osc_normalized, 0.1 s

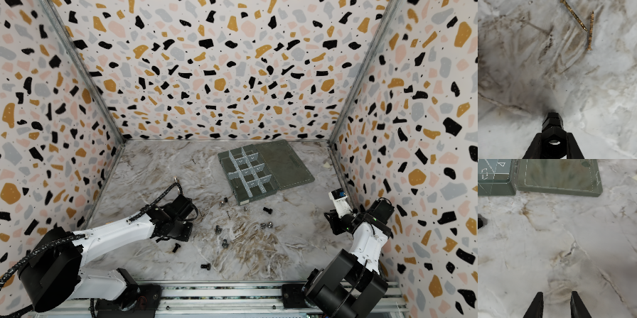R 246 -397 123, 68 24 -69, 33 -94 0, 25. L 209 151 54, 26 -8 -96, -26 -97 1, 20. Camera -131 -47 883, 65 -2 -76, -1 -100 1

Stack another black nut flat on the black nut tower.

[0.000, 0.000, 0.000, 0.000, 0.000, 0.000, 0.48, -0.002, 0.002, 0.002, 0.000, 0.000, 0.000, 1.00]
